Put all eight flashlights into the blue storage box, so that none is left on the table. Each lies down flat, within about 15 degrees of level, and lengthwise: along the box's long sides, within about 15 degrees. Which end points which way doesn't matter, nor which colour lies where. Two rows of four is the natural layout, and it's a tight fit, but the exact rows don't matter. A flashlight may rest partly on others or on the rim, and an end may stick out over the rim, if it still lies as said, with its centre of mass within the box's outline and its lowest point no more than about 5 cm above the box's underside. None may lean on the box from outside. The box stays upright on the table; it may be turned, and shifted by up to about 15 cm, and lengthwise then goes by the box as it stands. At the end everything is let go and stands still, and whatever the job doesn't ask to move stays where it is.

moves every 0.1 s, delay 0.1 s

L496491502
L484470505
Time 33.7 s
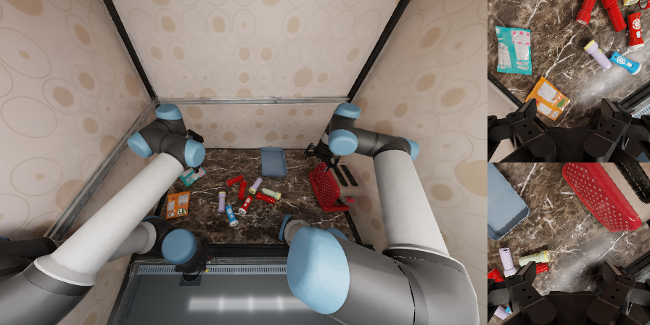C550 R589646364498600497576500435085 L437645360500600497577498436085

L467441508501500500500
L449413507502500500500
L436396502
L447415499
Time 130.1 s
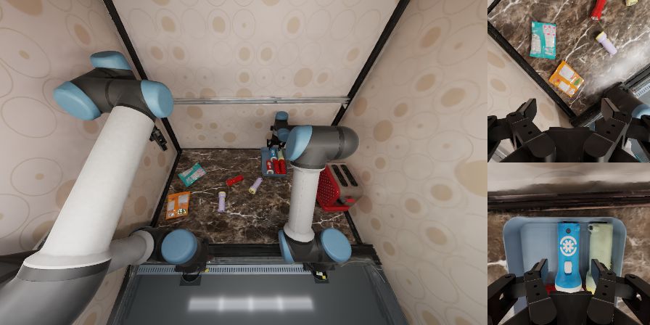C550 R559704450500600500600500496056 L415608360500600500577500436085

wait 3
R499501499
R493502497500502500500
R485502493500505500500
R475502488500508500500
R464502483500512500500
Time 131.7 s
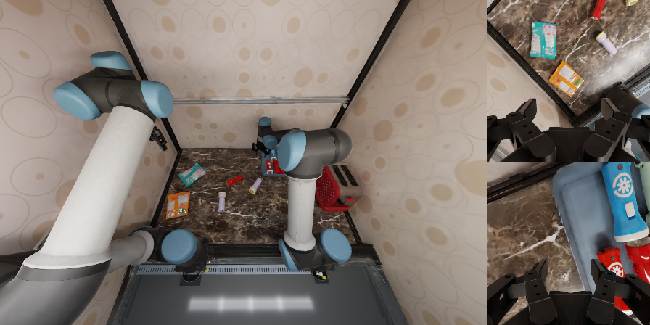C550 R527705433500600500592501460056 L415608360500600500577500436085

R427504438499529499500
R430504436500529500500
R434504435500529500500
R439503435500528500500
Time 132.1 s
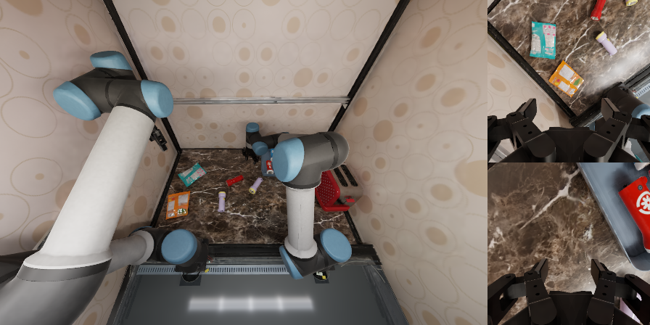C550 R510706418500600500579500439056 L415608360500600500577500436085

R445503437500527500500
R451503439500525500500
R457503443500523500500
R463503449500520500500
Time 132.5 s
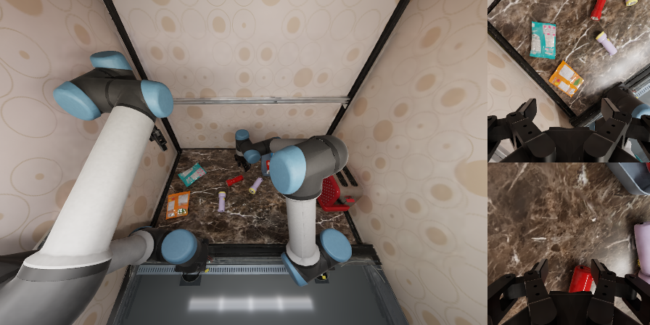C550 R496706403500600500564500423056 L415608360500600500577500436085

R470503456500517500500
R476503464500514500500
R484502474500510500500
R490502483500506500500
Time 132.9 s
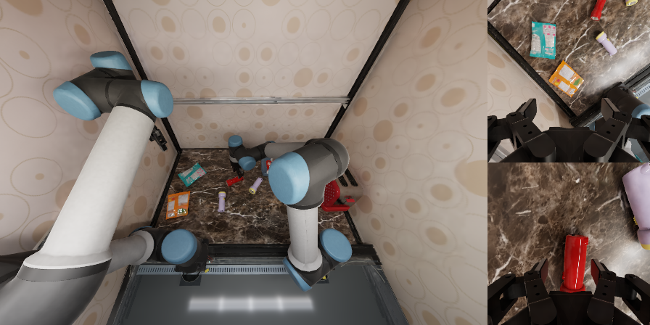C550 R489707393500600500552500415056 L415608360500600500577500436085

R495502490500503500500
R498501494
R499501497
R500501498
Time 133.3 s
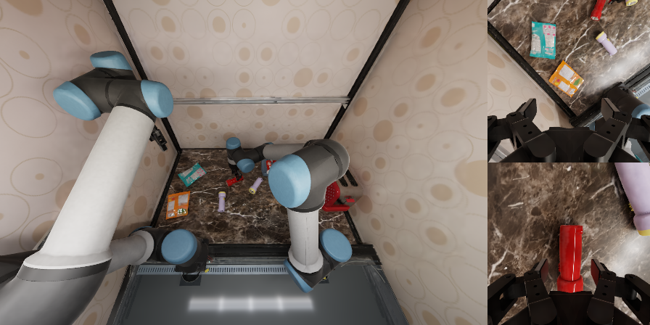C550 R488707391500600500550500413056 L415608360500600500577500436085

hold
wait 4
R500506500
R500512500
R500515500
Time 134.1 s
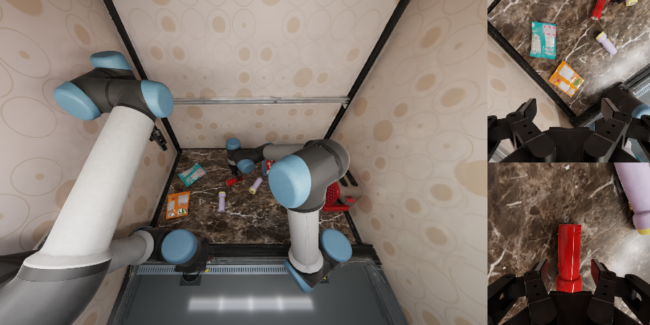C550 R488707391500600500550500413056 L415608360500600500577500436085

R500520500
R500523499
R500522499
R500524499
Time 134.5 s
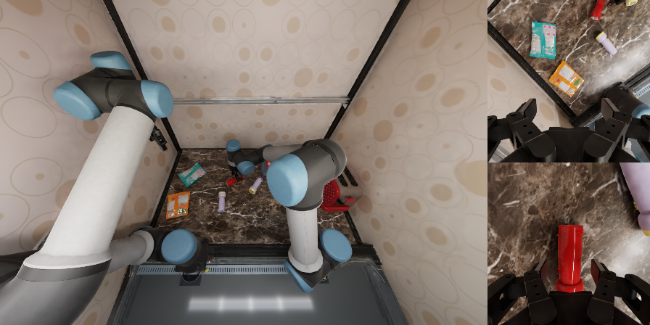C550 R487711391500600500550501413056 L415608360500600500577500436085

R500525499
R500524499
R500519499
R500514499
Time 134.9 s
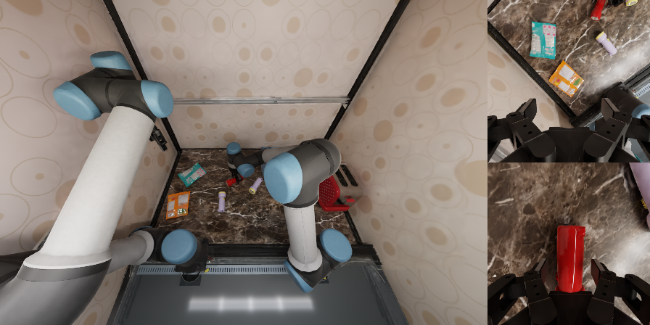C550 R487716391499600500550501413056 L415608360500600500577500436085

R500509498499500499460
R500506498499500499460
R500504499499500499460
R500502499
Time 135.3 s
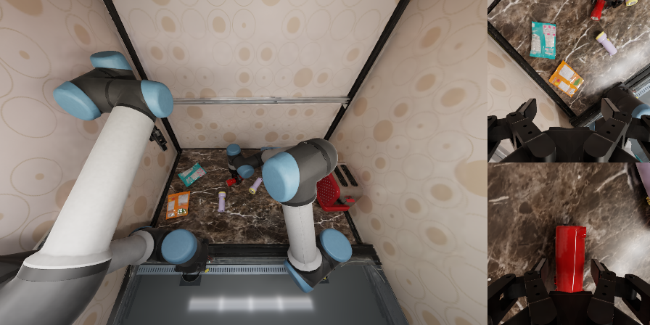C550 R487718390500600500550500413042 L415608360500600500577500436085

R500501500500500500460
R501498500500500500466
R501498500500500500466
R501498500500500500466
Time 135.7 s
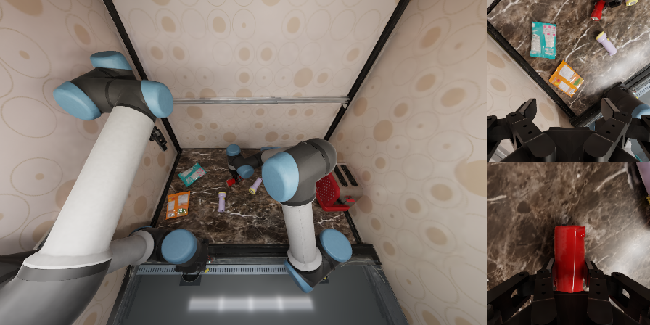C550 R487718390500600500550500413034 L415608360500600500577500436085

R501498500
R501498500
R501498500
R501498500
R501492500
R500486501
R500480501
R499476502
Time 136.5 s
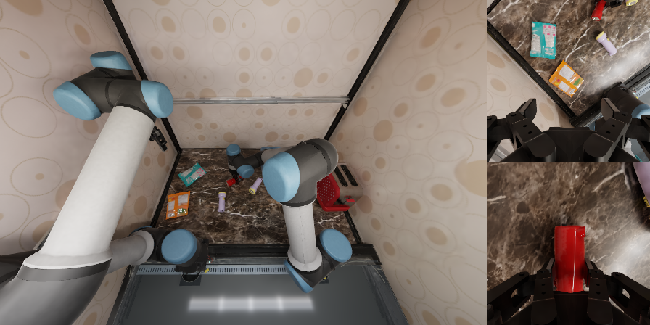C550 R488717390501600499550499414034 L415608360500600500577500436085

R499474502
R499476503
R498476503
R498475504
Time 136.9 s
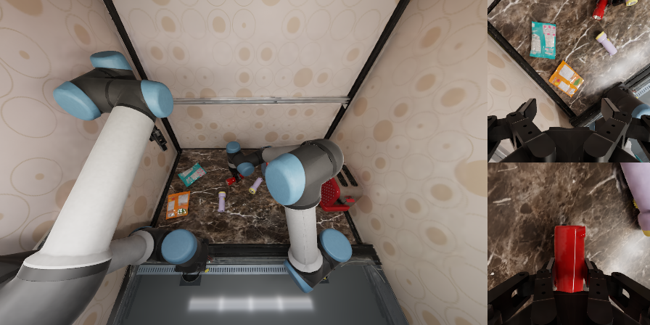C550 R488712389501600499550499414034 L415608360500600500577500436085

R498474504
R498472504
R498472504
R498475504
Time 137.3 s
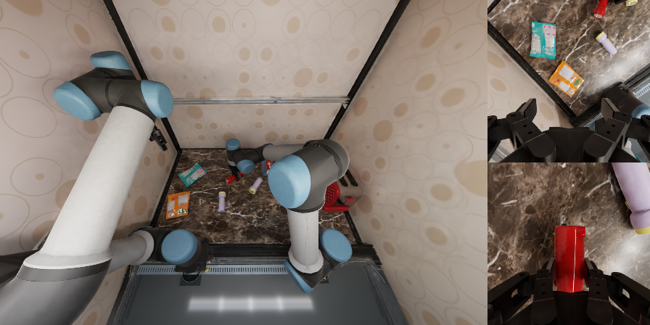C550 R488706389501600499550499414034 L415608360500600500577500436085

R498475504
R498474504
R498473503
R498472503
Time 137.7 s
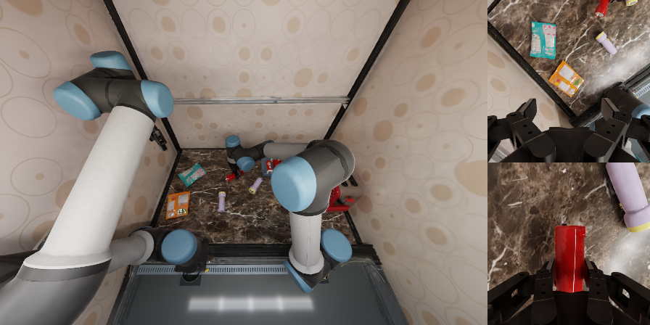C550 R488701389501600499550498414034 L415608360500600500577500436085

R498471503
R498475503
R498481504
R498486504
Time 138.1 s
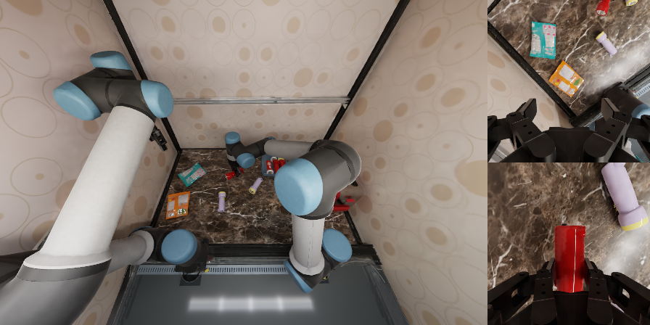C550 R488696389501600499550499414034 L415608360500600500577500436085

R498491504
R498493503
R498495503
R498495503
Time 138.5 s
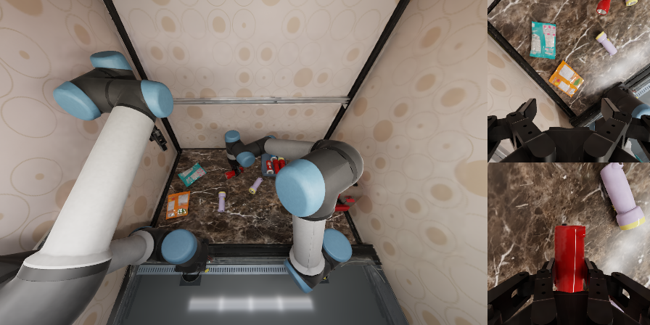C550 R488695389501600499550499414034 L415608360500600500577500436085

R499496503
R499497503
R499498502
hold
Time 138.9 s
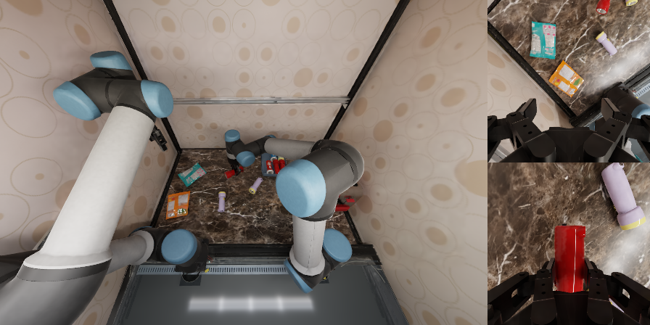C550 R487693390500600500550499414034 L415608360500600500577500436085

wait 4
R501501500500501500490
R503501504500504500490
R506501508500509500490
R510501515500514500490
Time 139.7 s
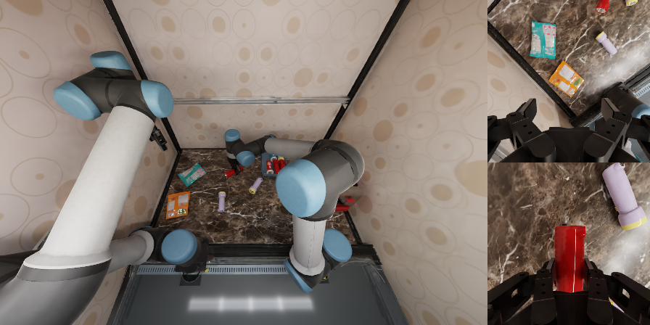C550 R488693391500600500549500413034 L415608360500600500577500436085

R514501521500520500490
R518502528500526500490
R522503533500532500490
R527503538499537500490
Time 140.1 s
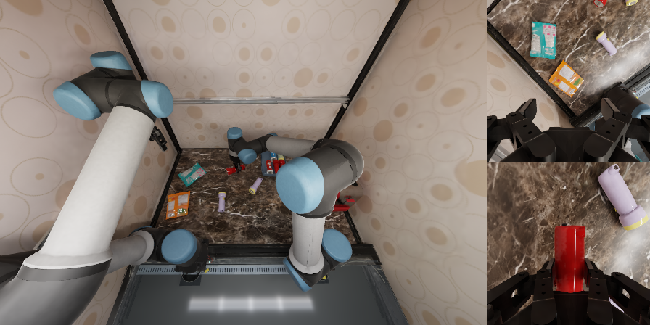C550 R491693396500600501532501405034 L415608360500600500577500436085

R531503543499542500490
R535504546499546500490
R539504549499549500490
R543504550499552500490
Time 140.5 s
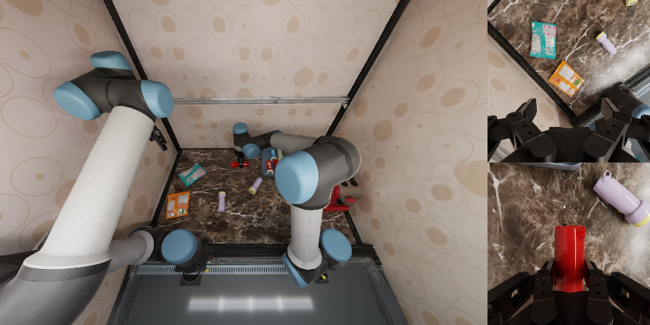C550 R499693407499600501497501400034 L415608360500600500577500436085

R546504551499554500490
R549505551499555500490
R551505551499556500490
R553505550499556500490
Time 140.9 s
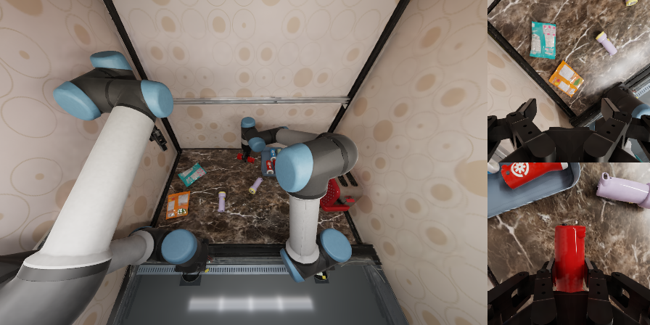C550 R510693420499600501453501412034 L415608360500600500577500436085

R555505549498556500490
R556505546498555500490
R556506543498553500490
R554506540499551500490
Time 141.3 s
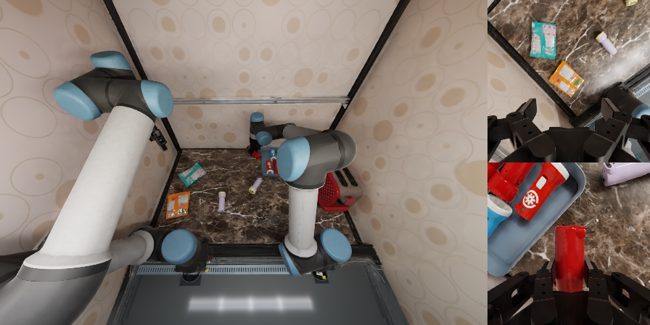C550 R523693432500600501418500442034 L415608360500600500577500436085

R552506537499548500490
R549506533499545500490
R545506529499540500490
R541505525499535500490
